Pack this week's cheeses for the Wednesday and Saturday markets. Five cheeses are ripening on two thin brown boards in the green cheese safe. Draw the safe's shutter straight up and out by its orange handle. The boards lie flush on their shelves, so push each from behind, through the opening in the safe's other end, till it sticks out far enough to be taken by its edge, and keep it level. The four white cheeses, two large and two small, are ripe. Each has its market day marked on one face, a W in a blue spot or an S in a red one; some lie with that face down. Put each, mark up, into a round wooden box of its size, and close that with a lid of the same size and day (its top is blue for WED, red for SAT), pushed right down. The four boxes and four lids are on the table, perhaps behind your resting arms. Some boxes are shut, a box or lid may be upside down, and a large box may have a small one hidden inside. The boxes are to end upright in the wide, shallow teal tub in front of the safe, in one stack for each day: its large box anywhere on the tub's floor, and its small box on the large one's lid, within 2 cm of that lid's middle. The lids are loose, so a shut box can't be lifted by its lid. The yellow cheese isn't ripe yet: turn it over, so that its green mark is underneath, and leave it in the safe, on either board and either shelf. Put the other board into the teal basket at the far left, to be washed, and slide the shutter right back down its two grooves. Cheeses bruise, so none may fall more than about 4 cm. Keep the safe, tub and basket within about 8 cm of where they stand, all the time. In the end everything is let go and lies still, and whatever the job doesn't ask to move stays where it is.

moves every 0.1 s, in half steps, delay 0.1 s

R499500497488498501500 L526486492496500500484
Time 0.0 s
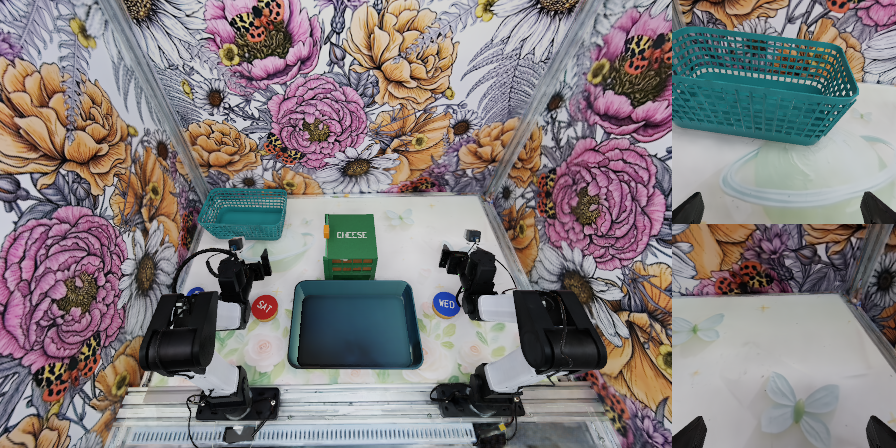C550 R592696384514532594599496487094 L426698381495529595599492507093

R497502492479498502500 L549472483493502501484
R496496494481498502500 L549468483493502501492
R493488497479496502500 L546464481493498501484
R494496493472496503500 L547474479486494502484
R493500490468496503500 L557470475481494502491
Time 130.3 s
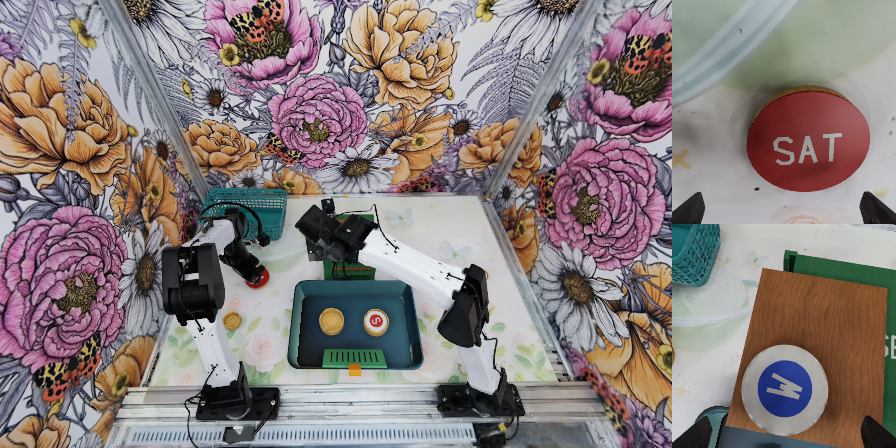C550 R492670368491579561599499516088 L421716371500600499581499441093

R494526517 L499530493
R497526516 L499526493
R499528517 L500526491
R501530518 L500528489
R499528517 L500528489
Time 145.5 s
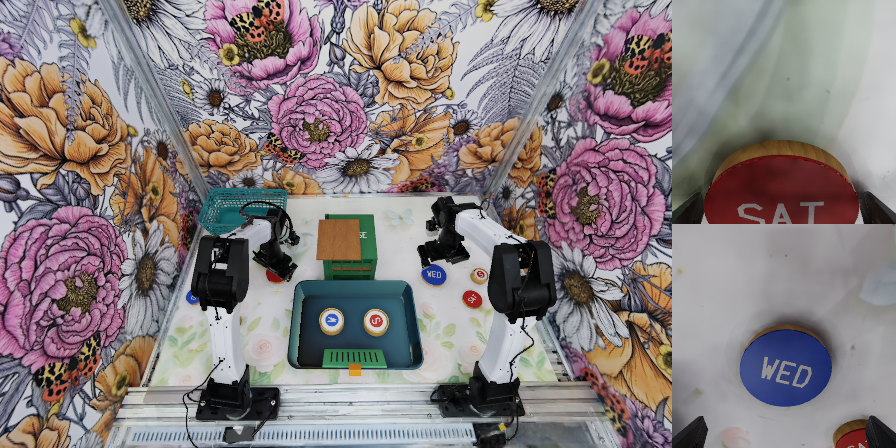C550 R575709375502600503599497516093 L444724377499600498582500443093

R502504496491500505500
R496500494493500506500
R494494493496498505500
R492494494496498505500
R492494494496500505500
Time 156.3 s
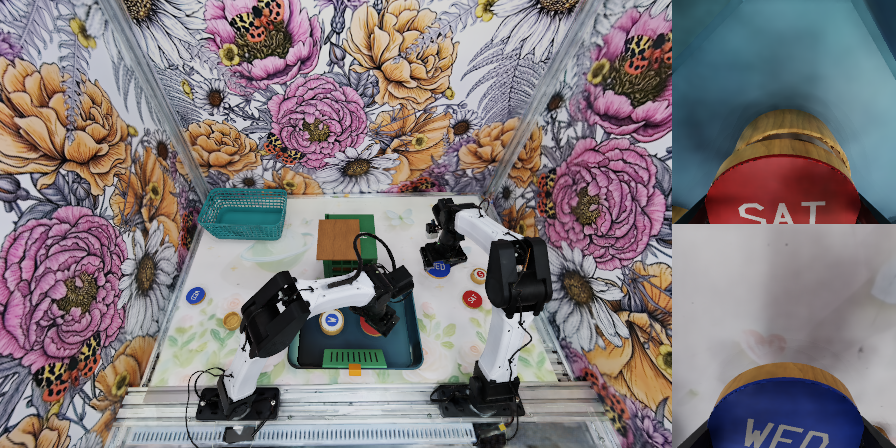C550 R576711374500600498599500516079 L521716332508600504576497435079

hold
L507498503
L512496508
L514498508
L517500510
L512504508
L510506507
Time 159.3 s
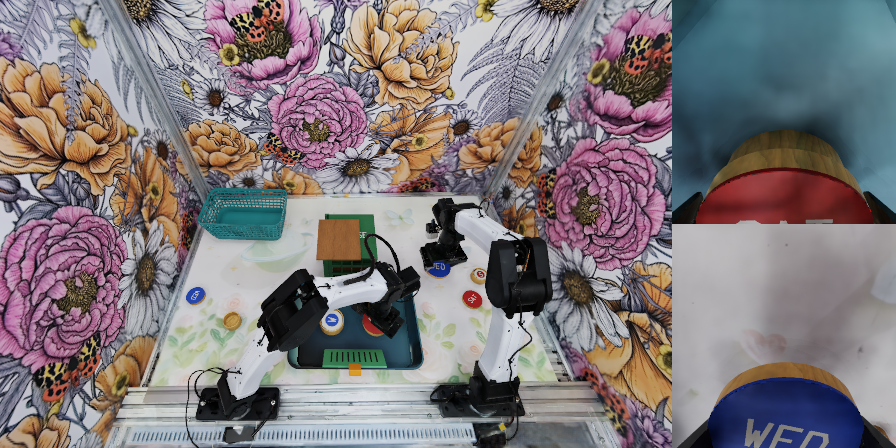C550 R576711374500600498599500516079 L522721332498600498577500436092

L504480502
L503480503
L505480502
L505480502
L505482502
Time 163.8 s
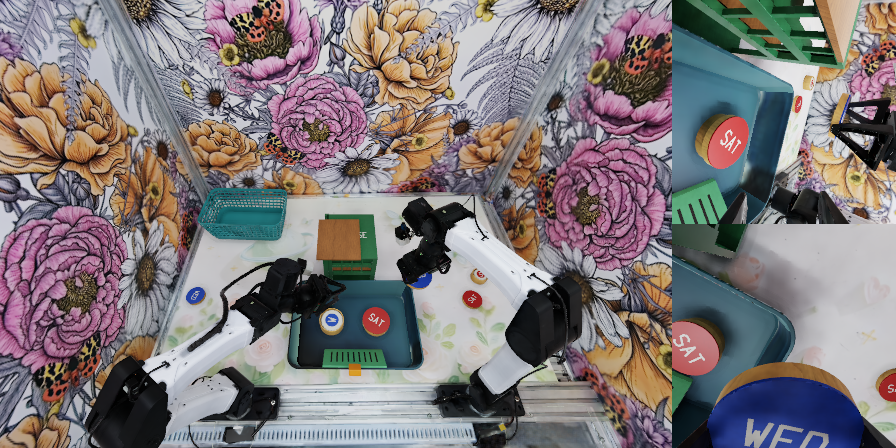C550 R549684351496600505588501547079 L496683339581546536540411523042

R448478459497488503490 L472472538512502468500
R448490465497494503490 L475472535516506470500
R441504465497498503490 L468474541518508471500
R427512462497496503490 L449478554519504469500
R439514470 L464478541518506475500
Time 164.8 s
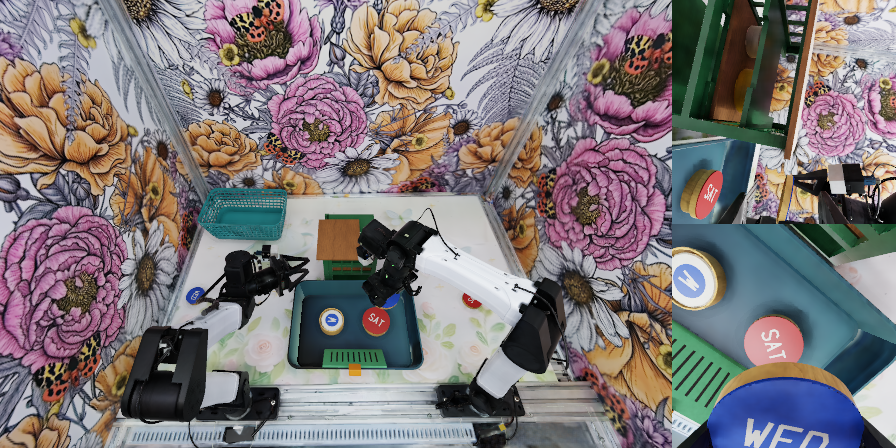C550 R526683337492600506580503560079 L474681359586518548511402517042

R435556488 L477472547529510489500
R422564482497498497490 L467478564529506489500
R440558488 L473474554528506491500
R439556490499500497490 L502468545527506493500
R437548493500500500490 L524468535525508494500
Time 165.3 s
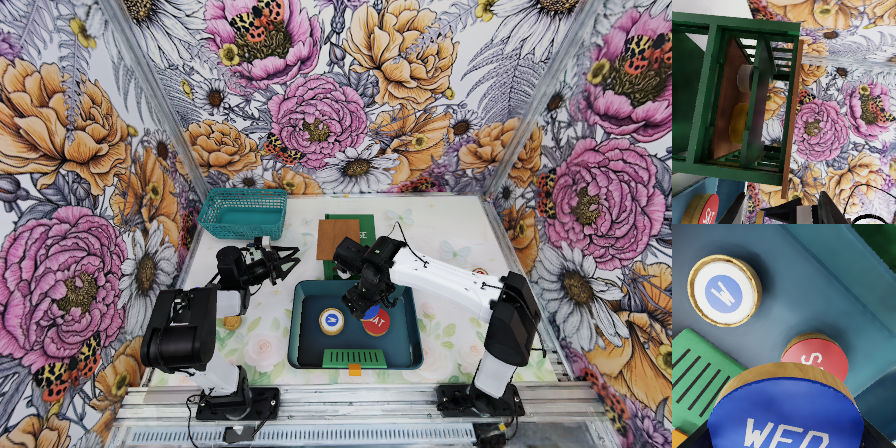C550 R513692332492600504577504564079 L467682369586508550503401510042

R435548493 L531476538522508495500
R436548491500498500490 L530484536518504495500
R454538499 L519486531514502498500
R462530502 L510486522512500499500
R464528501501502498490 L504488515512500499500
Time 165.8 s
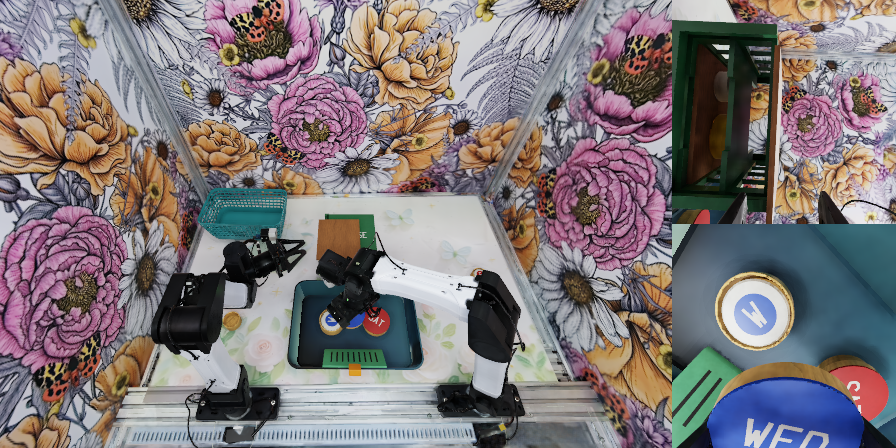C550 R504698330491600504575504565079 L471680374588502548500400504042

R465530500 L503494512509500500500
R470532498499500497490 L504498511509500500500
R476530500 L504500511506500501500
R476528500501500498490 L505500509
R474528499 L502496505
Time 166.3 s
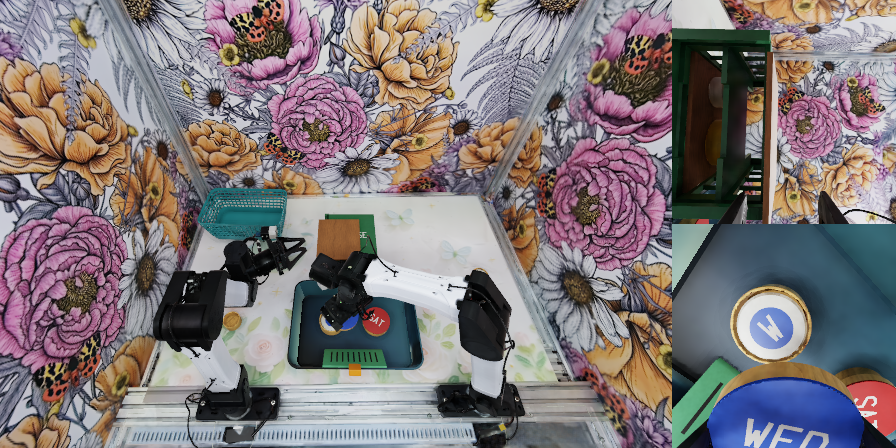C550 R499700329490599504575505566079 L471679375588500548500400501042

R475530497 L501496503
R480526500
R486524502
R489520504
R489520504
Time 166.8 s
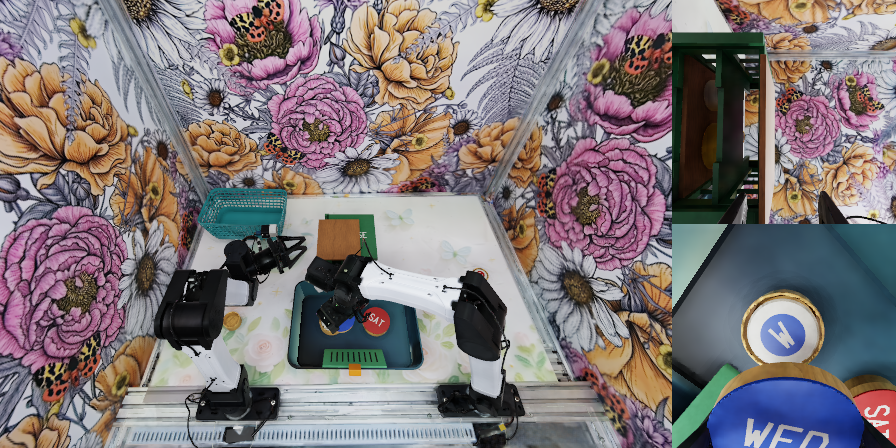C550 R497701328489599504575505566079 L471678375588499548500400499042

R491520505
R491522505
R495520502
R497512501
hold
hold
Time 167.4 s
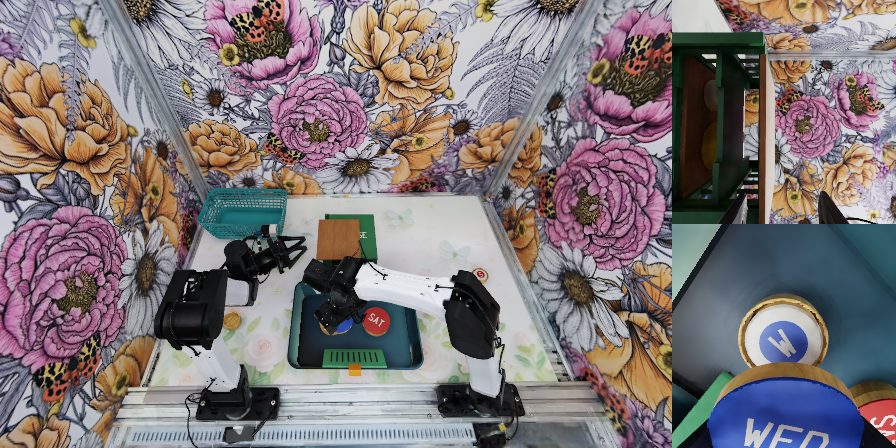C550 R496704329491600504575504566079 L471678375588500548500400499042

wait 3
R494518508 L512514508
R491538516 L525526513
R488552521 L534528518
R487556523 L533518519503500499500
R494542517 L519500515507498499500
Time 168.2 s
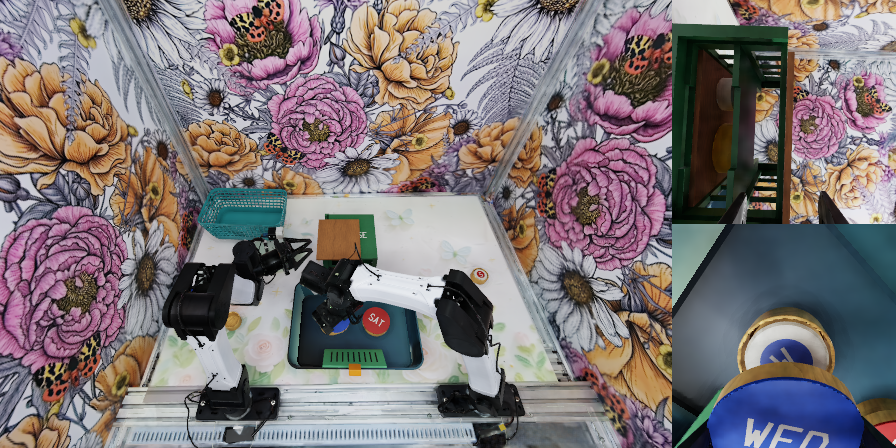C550 R494707330491600504575504566079 L475683377588501547500400503042

R499534513 L517490516510498498500
R502528510 L518488515507498499500
R506528507 L519488515505498498500
R510528502 L513490510
R513522501 L509494509
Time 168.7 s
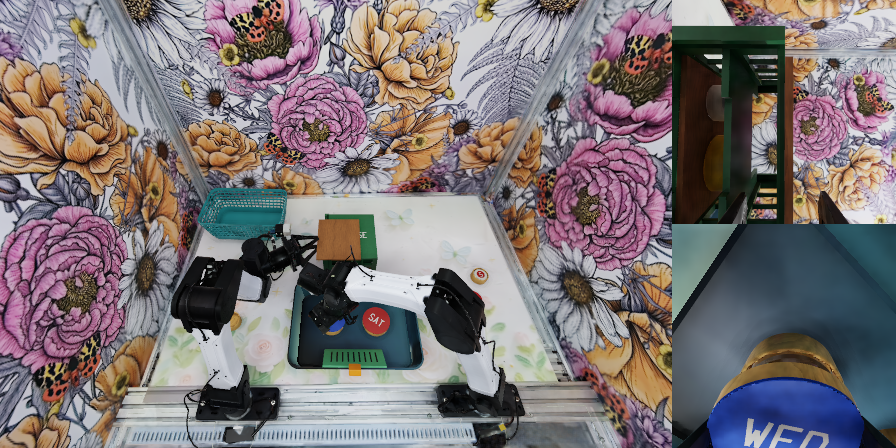C550 R491712332489599506575504566079 L481683380588500547500400500042

R515518500 L509496509
R515516500 L513496510
R515516500498498495490 L513498510
R516516499498498495490 L511502509
R515514500 L506504507
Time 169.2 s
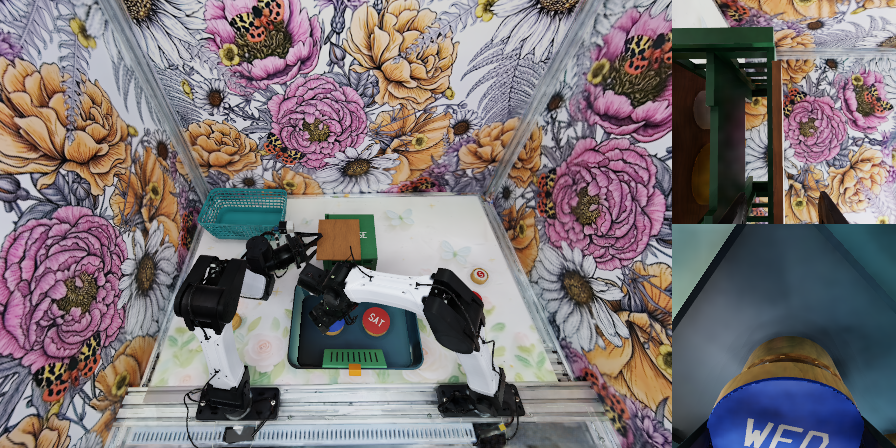C550 R491713333489599506575504566079 L483682381588499547500400498042

R511510500 L501504503
R504504500 L499504502
L497504501
L498504499
hold
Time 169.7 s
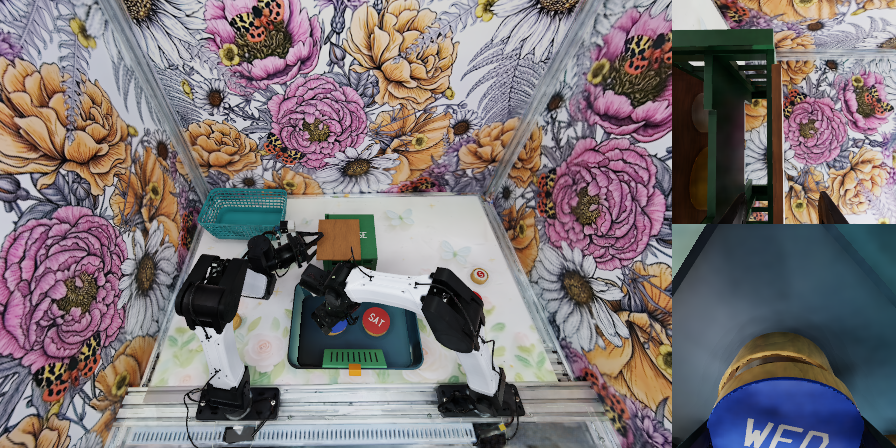C550 R493715333491600505575503566079 L484682382588499547500400498042

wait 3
R495500502 L500502500498500499460
R489500506 L500502500498500499460
R486500507 L500502500498500499481
R482500510
R485502509
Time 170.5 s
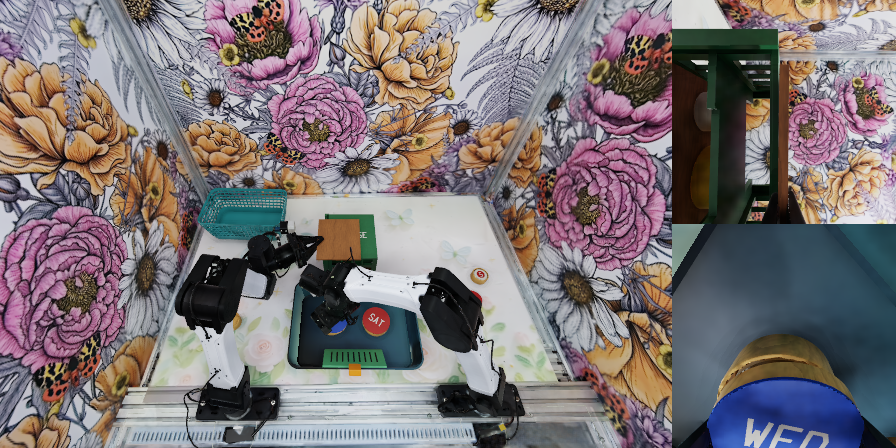C550 R492716333492600504575503566079 L484682382588499548500400499004

R488506508
R491508505 L498488499
R491508505 L496476500
R497510503498500495490 L478460501
R500508500495500491490 L462442502
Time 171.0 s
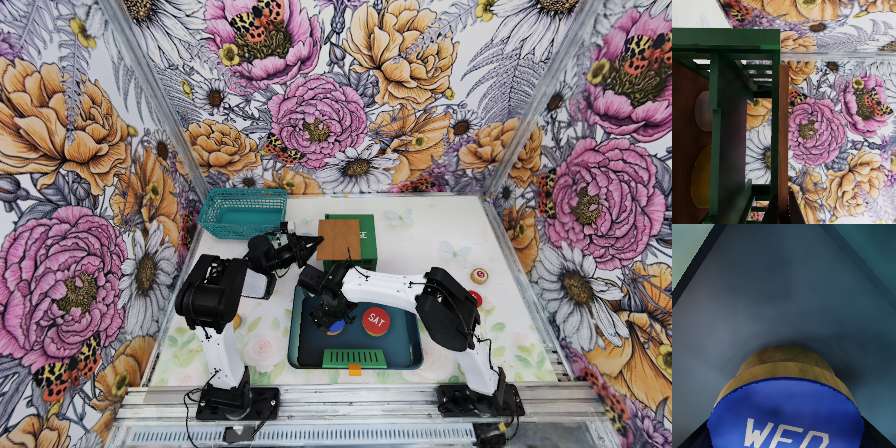C550 R491717333492600504575504566079 L484682382588500548499400501004

R503508499493500486490 L437436513498488504496
R505510498490500482490 L424434523498480505496
R506510496492500483490 L437444522498480505496
R506508496494500489490 L435456528494478508496
R506506496497500492490 L430464532490474508496
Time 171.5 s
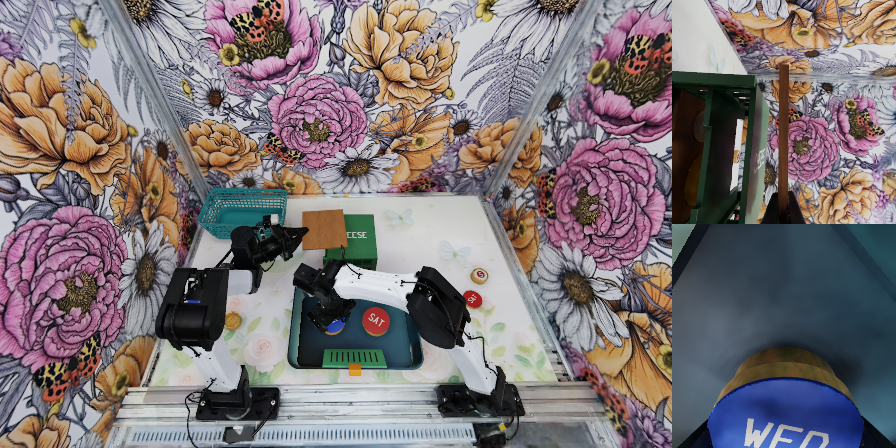C550 R491718333498600501575501566079 L472675386583504556500400506005

R503506499 L427462530490474508496
R503506499 L422456532491472509496
R504506500 L422454532491470511496
R504504500 L425458530491472511496
R504504500 L423456529490472513496
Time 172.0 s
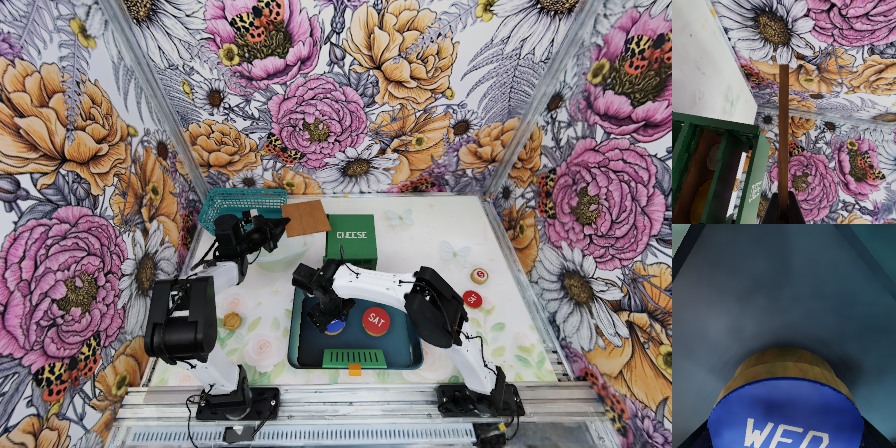C550 R491718333500600500575500566079 L457671393570514570502402517005

R503504499 L419456529488472512496
R504504500 L422456526490474513496
R504504500 L421454524488472512496
R504504500 L421454524487472514496
R504504500 L424454523487474514496
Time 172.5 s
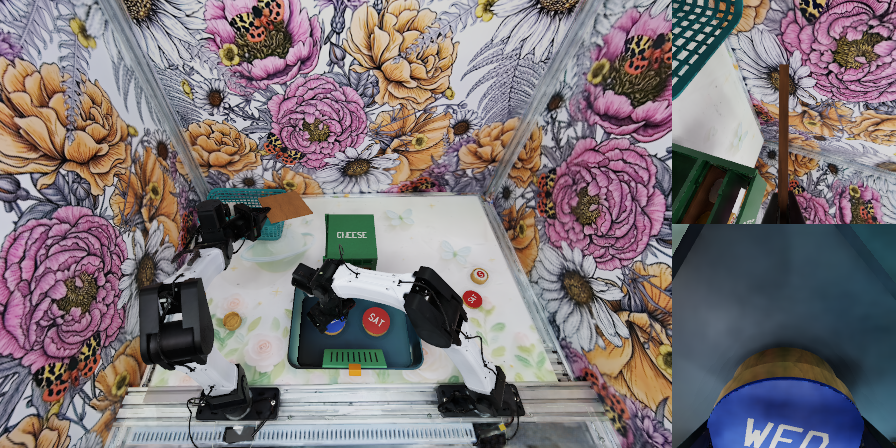C550 R491718333500600500575500566079 L443668400557525579503404528005

R504504500 L420456525487474514496
R503504499 L418468526483474514496
R503504499 L425482525482476511496
R504504500 L426504528475472513496
R504504500 L429518531469468515496
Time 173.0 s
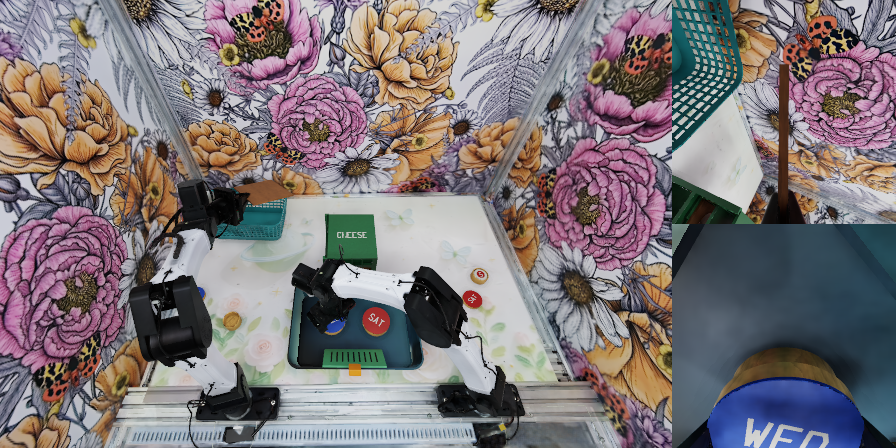C550 R491718333500600500575500566079 L427660407538537585504408538005

R504504500 L440522530466466517496
R503504499 L450522523465464519496
R504504500 L462526516464464521496
R504504500 L472528514465466524496
R504504500 L476534513464466526496
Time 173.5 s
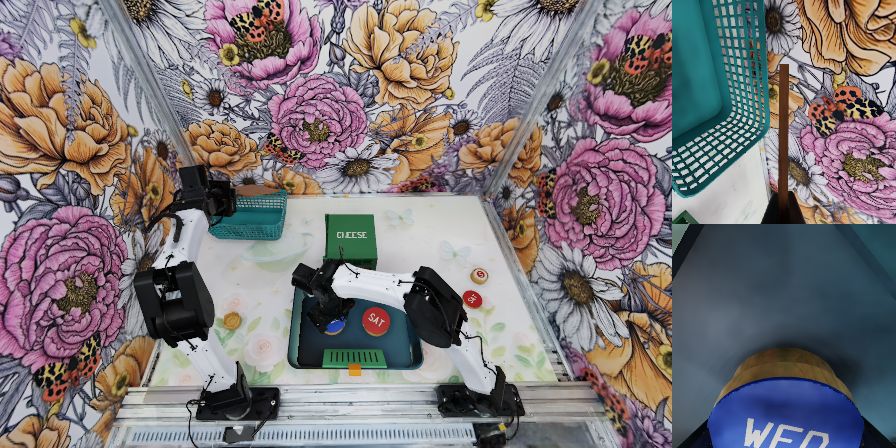C550 R491718333500600500575500566079 L417664414515556581503418557005

R503504499 L473538512463464527496
R503504499 L471540511464462530496
R503504499 L469542510466462531496
R503504499 L470542508469464534496
R504504500 L472538505471466535496
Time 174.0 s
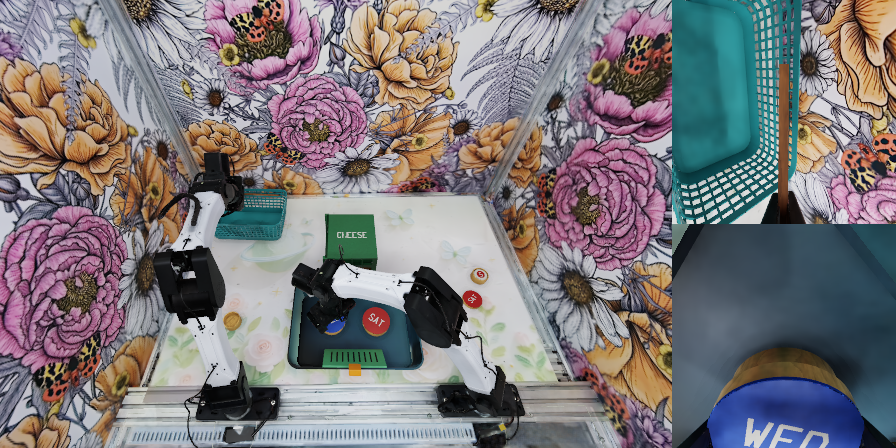C550 R491718333500600500575500566079 L415672420490572568504432573005

R504504500 L473524497479474528496
R504504500 L474516495481476527496
R503504499 L474510495484480526496
R503502499 L478506501487480525496
R503502499 L483510499487484523496
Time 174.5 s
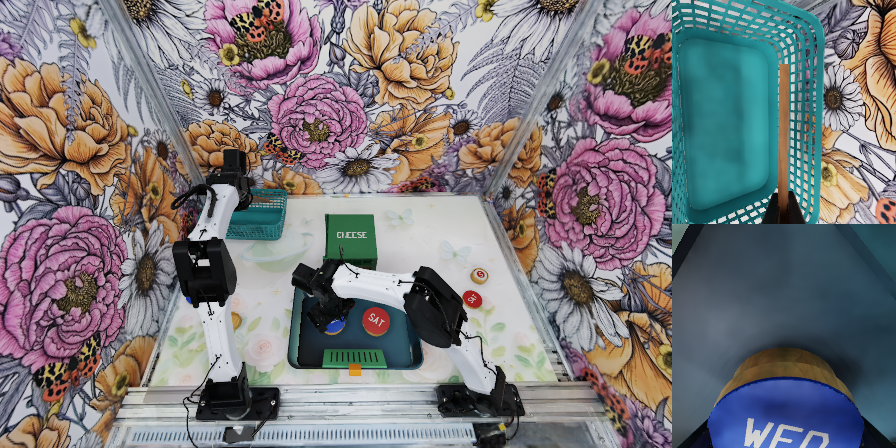C550 R491718333500600500575500566079 L412678423470577556504442581004

R504504500 L488508492488488517496
R504504500 L486506492490488517496
R504504500 L485502495490488517496
R503502499 L486504498491488520496
R503502499 L488504497491490516496
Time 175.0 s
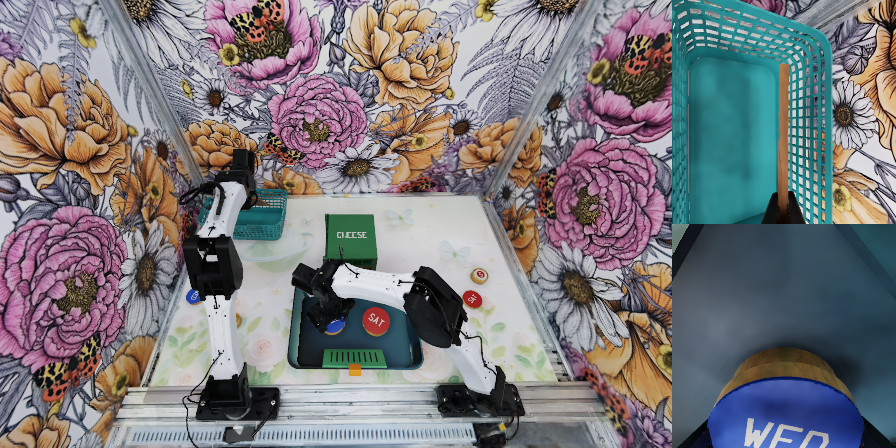C550 R491718333500600500575500566079 L411681424460576550505447584005

R503502499 L490504489492492512496
R504502500 L490496489494494508496
R504504500 L490492489497494507496
R504502500 L492492490498496505496
R503502499 L493492492498496505496
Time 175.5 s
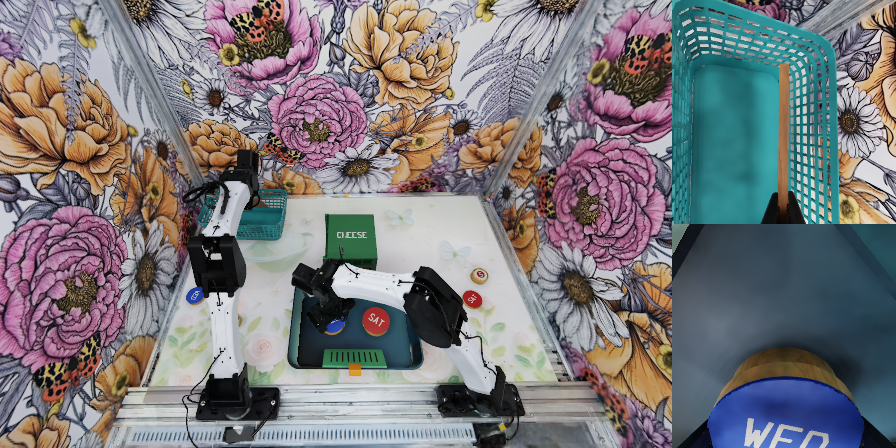C550 R491718333500600500575500566079 L410683424455576547505449586005

R503502499 L496492494
R503504499 L498492495
R503502499
R503502499 L501504498
R504502500
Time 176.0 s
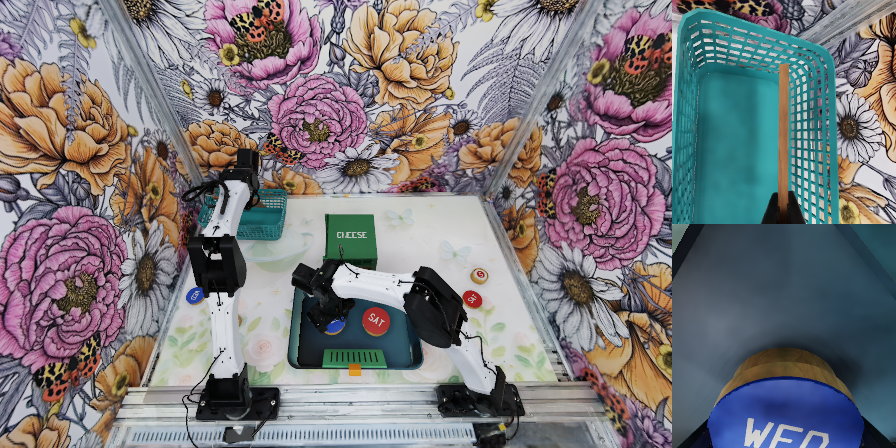C550 R491718333500600500575500566079 L409681424453575546505450586005

R504502500
R504502500
R503502499
R503502499498500499515 L500526509
R503502499498500499515 L503552517
R501500498498500499511 L504574526
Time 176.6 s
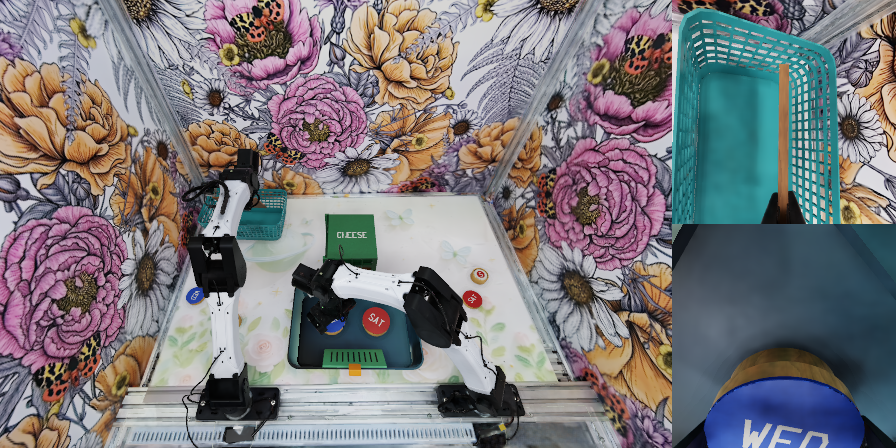C550 R492719333503600500575498566087 L409682424453575546505450587005

R487482501499500508500 L505588528
R479470502501500513500 L503574528
R479470502501500513500 L502552525
R479456502501500512500 L502534525509500500496
R481442502501500512500 L501530522509500500496
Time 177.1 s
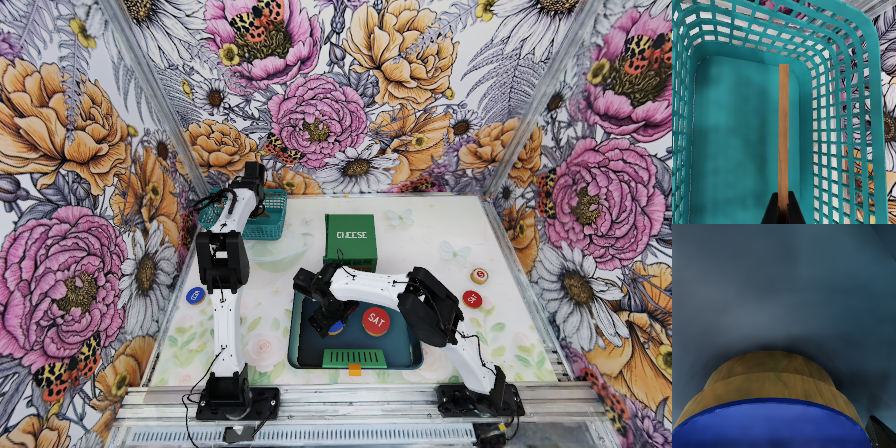C550 R494722333506600499575496566093 L410697427453577543505453588005

R483424503502500510500 L501526516506500501496
R492416499500500509500 L501520512
R501406494499500506500 L501512507
R509400489498502505500 L500508504
R523414482495514515500 L500508504
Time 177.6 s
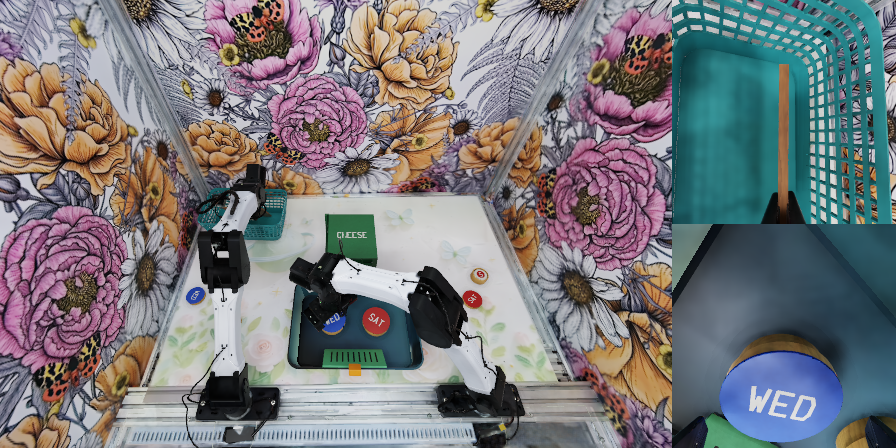C550 R491712334502600501575498566093 L410699429453576545505451587005

R539432476493526525500 L499508502
R553450471490534533500 L499506502
R544460476491540540500 L500506500
R531466479492540547500 L501506498
R524468480493540549500 L501504498
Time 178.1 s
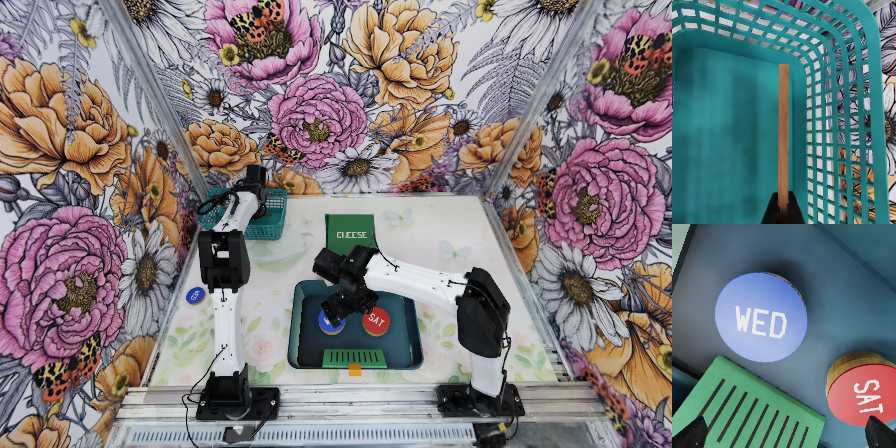C550 R503699329489599498584510553093 L410700429453575547504449586005

R521468488492540551487 L500504496
R518466495491538553487 L500504496
R518468504491538553479 L500504496
R519470506489534554486 L502504496
R522470519484532554479 L502504496
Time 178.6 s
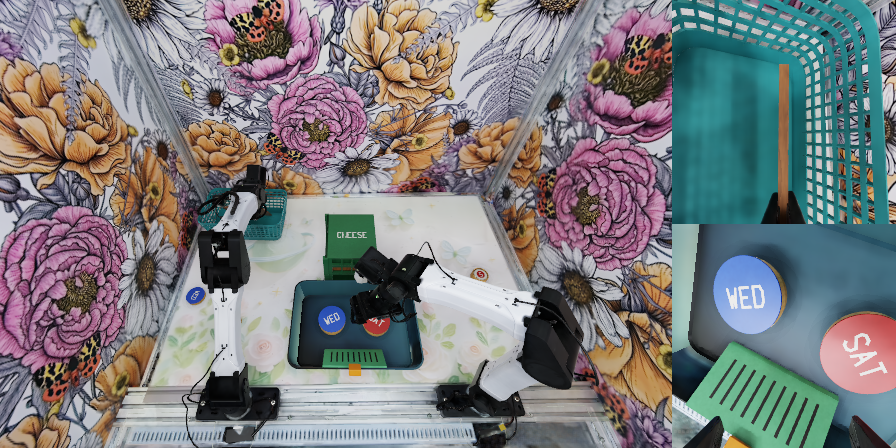C550 R514694326464593499589535530071 L410700430453575547504449586004

R525472527482528553485 L500504496
R525474542481524555478 L500504496
R525478546481518555486 L500504496
R524480555486516560479 L502504496
R525480557491512559486 L502504496
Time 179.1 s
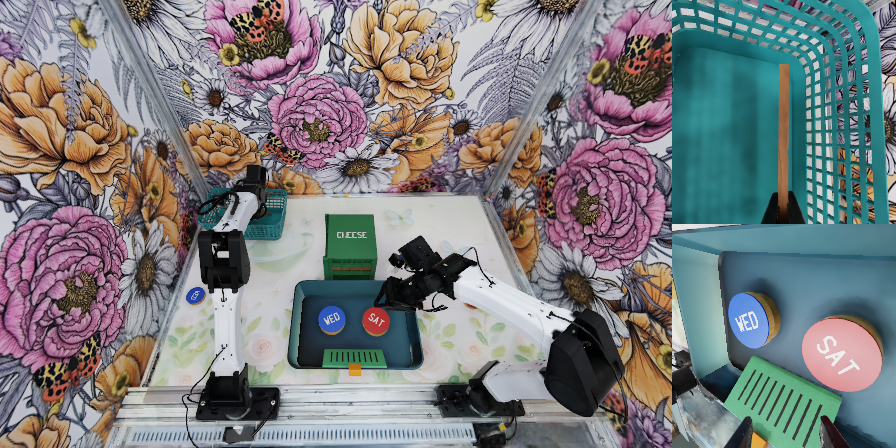C550 R524692333442582501582558504040 L410700430453575547504449586004

R507480538498502548492 L500504496
R507478543504500548500 L500504496
R513482548505502551500 L500504496
R513490539503502541500 L500504496
R517490549507504543500 L500504496
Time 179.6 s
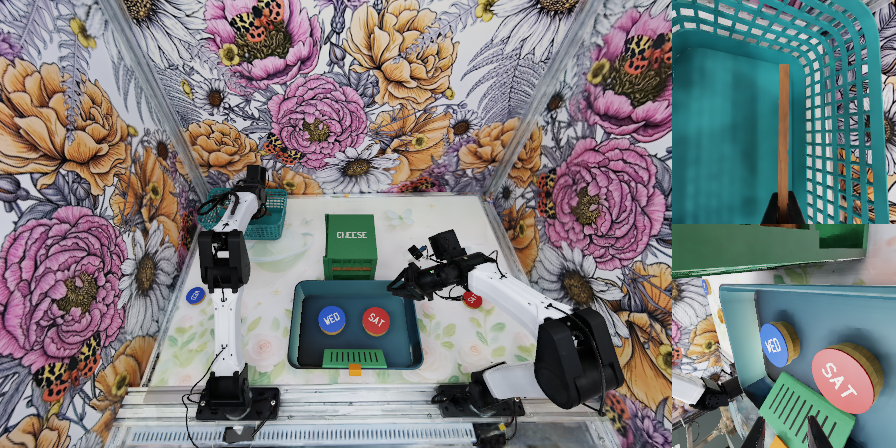C550 R533691345422562507561578488025 L410700430452574547504449586004

R515486555513504550500 L500504496
R520492568516508556500 L502504496
R520496577519512559500
R500496581522506554500
R491494588526500549500
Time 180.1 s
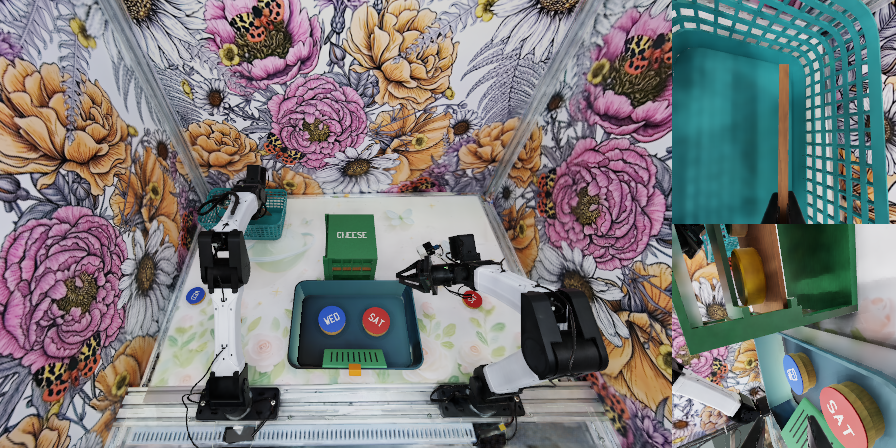C550 R539695356410541518538591483025 L410700430452574547504449586004

R486492595528498544500
R490484566526496534500
R482484560526492529500
R476484557527490528500
R473498560523488526500
